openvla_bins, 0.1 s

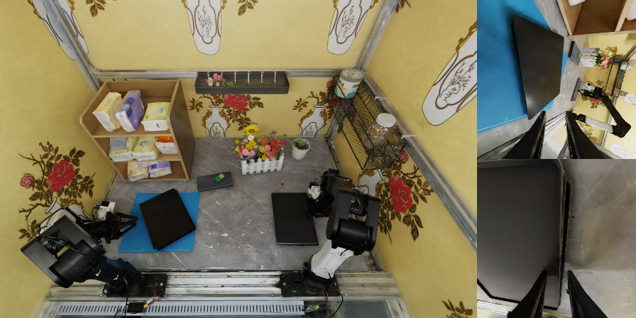R 316 241 910, -12 64 76, 99 8 9, 30. L -396 237 799, 69 -2 72, 43 -78 -44, 28. Camera 882, -1 -64 -77

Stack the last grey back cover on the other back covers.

128 128 128 128 128 128 87 128 128 128 128 128 128 81
